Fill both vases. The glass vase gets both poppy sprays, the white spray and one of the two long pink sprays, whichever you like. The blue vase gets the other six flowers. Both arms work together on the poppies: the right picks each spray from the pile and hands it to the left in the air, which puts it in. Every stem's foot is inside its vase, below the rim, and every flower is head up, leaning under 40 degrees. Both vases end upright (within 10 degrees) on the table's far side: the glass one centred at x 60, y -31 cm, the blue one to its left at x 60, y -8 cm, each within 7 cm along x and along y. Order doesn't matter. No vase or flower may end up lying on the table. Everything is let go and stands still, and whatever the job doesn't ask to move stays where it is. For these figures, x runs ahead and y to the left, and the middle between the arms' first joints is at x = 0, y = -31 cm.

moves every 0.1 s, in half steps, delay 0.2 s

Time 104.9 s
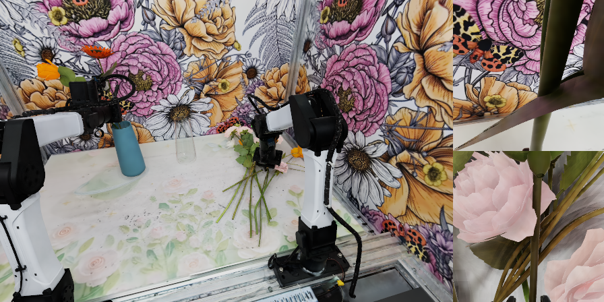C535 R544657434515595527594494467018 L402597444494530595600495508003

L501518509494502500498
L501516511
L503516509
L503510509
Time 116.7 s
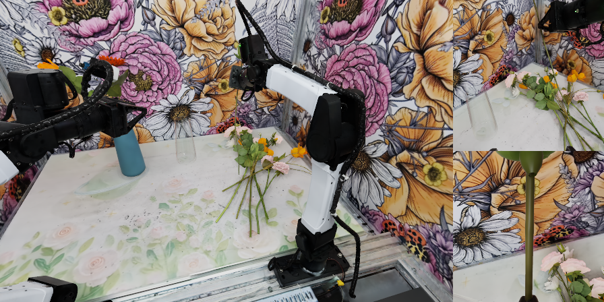C535 R510572458479537591596524513003 L449566380557516581582498443045

R437468474520474508498
R436470464523472507498
R427464450525468508498
R440464463521474506498
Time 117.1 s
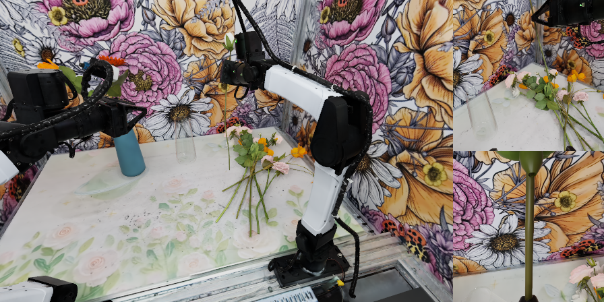C535 R500566453467527590593526526003 L449566380557516581582498443045

R443460460523474507498
R443464453524474505498
R435468438525470506498
R447474454522476505498
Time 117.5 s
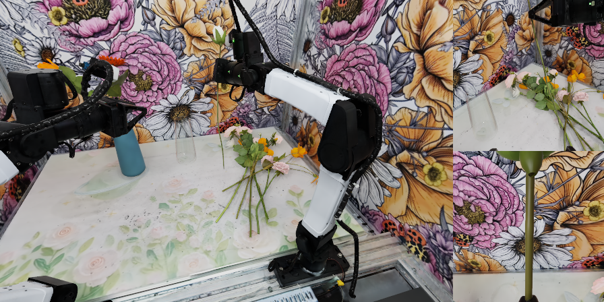C535 R493560446456518588588526539003 L449566380557515581582498443045

R450470453524476505498
R446468450524474505498
R436468436526470504498
R448474451520474504498
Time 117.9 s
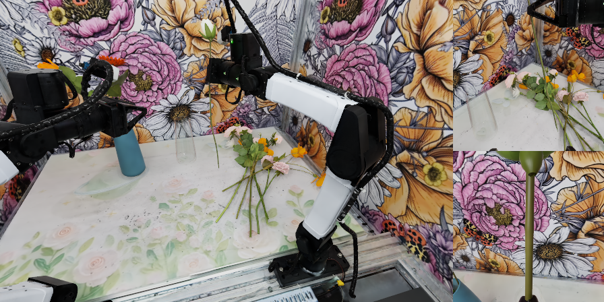C535 R486556437446510583583523551003 L449566380557515581582498443045

R450472451522474505498
R449472447524474505498
R437472432525470506498
R448478446520474504498
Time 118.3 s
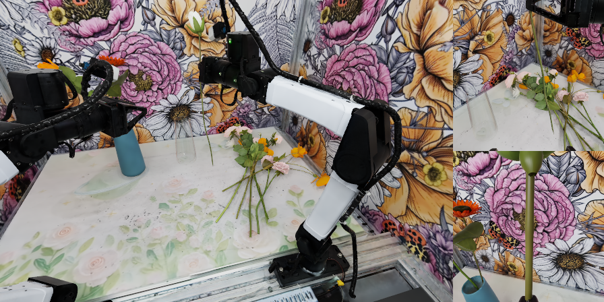C535 R479551429436503577576519562003 L449566380557515581582498443045

R451474449522474505498
R451474447522474505498
R445474439524472505498
R450480445520476504498
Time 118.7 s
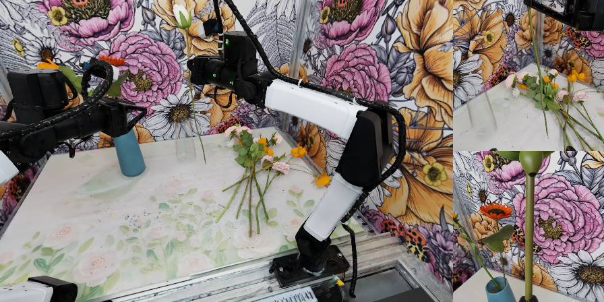C535 R472547420428496569568515572003 L449566380557515581582498443045

R458482454518478503498
R464486462515482505498
R465488464513484504498
R468490467511484504498
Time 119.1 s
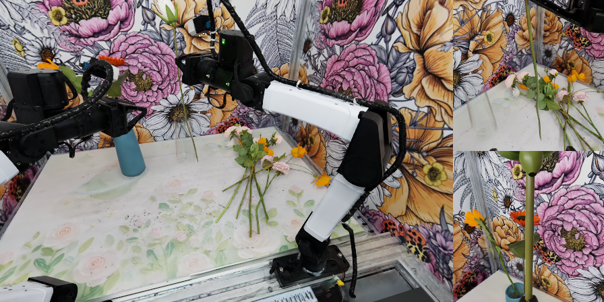C535 R466543413421490561560510579003 L449566380557515581582498443045

R471494472511486504498
R474494477510488503498
R478494483510490503498
R478498483508490502498
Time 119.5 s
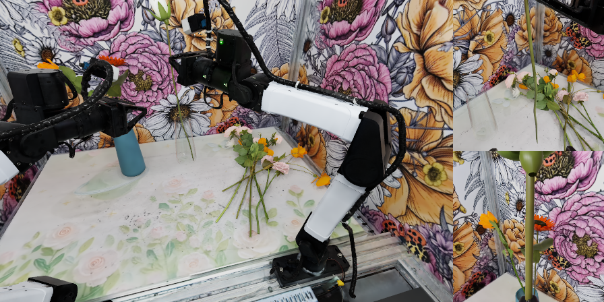C535 R463542408418487556556507583003 L449566380557515581582498443045

R478496483508490502498
R475496480505488504498
R474496482505490504498
R479496487505492504498
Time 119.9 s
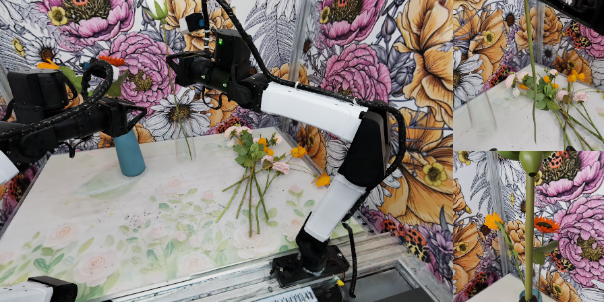C535 R462541406417487554554506584003 L449566380557515581582498443045

R481496492505494504498
R485496495505494504498
R485496495505494504498
R485496495505494504498
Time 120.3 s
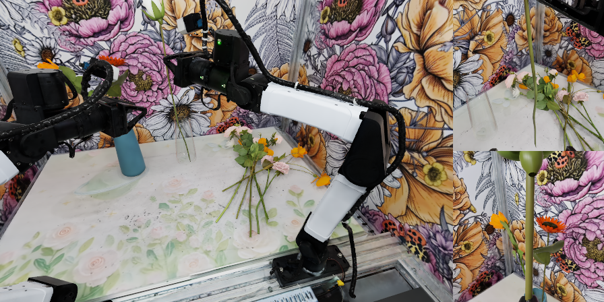C535 R461541405416487553552506585003 L449566380557515581582498443045

R484498497505494504498
R485504500
R489510501
R496510501
